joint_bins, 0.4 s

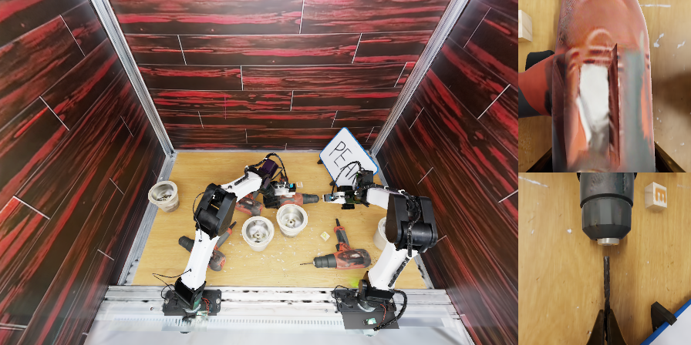R joints -8 106 59 -15 -29 -98, 409 -277 35, 45 42 -79, 86 3 50, 4. L joints -33 130 101 -41 20 54, 401 -17 35, 8 -44 -89, -100 -3 -8, 67. Camera -134 62 897, 63 0 -78, 0 -100 -1

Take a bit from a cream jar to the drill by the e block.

128 128 128 128 128 128 0 128 128 128 128 128 128 73
